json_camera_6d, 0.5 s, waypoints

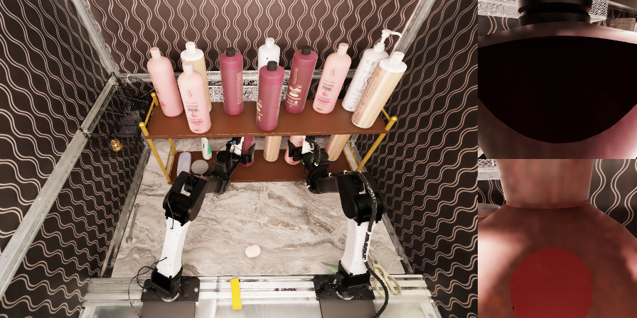R 269 -84 994, -25 -77 59, 97 -20 14, 79. L 32 -73 991, 50 -71 49, 86 38 -33, 77. Camera 907, -2 -63 -78
{"right": {"position": [0.269, -0.084, 0.994], "rotation": [-0.008, -0.603, -0.797, 0.969, -0.200, 0.142], "gripper": 0.079}, "left": {"position": [0.032, -0.073, 0.991], "rotation": [-0.045, -0.589, -0.807, 0.863, 0.384, -0.328], "gripper": 0.077}}

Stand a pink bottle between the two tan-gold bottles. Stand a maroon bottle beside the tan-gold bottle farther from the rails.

{"right": {"position": [0.262, -0.104, 1.024], "rotation": [-0.004, -0.609, -0.793, 0.971, -0.193, 0.142], "gripper": 0.039}, "left": {"position": [0.054, -0.100, 1.015], "rotation": [-0.045, -0.588, -0.807, 0.869, 0.376, -0.322], "gripper": 0.037}}
